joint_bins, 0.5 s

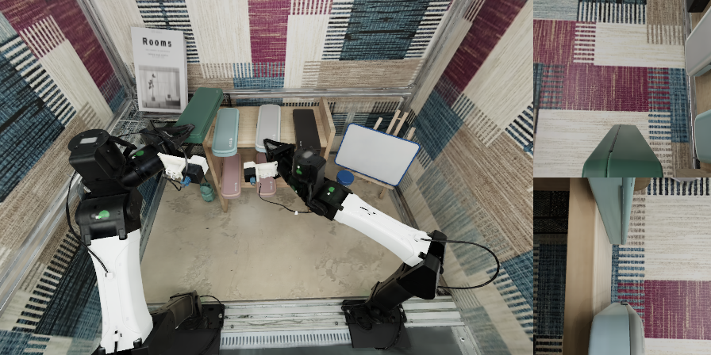R joints 51 92 93 -1 20 -91, 378 46 442, 87 50 -3, 2 3 100, 19. L joints 9 69 107 -38 49 89, 290 221 568, 76 -65 -1, -2 0 -100, 26. Camera -106 58 904, 62 -1 -79, -3 -100 -1

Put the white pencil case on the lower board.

128 131 140 120 127 129 0 128 128 128 128 128 128 0
